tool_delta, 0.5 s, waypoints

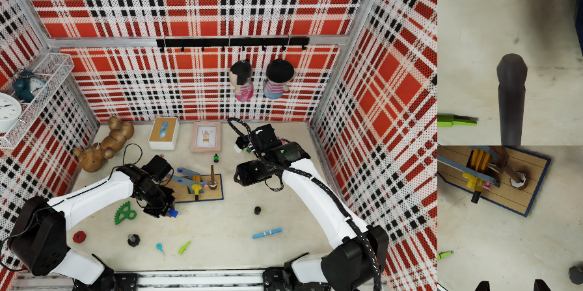R 69 652 405, -44 86 26, 84 29 46, 31. L -178 786 347, 29 95 -4, 41 -9 91, 21. Camera 879, 0 77 64, 100 1 0

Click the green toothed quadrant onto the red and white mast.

R549412529532493518501 L447532368463473519479
